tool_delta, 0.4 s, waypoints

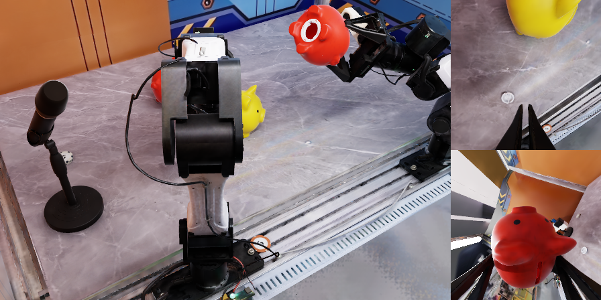R 218 443 824, -92 -33 -20, -38 89 24, 94. L -15 606 723, 13 96 23, 99 -12 -7, 10. Camera 712, 0 66 75, 100 0 0

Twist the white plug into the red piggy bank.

R500500500500500500460 L461456537515474481499
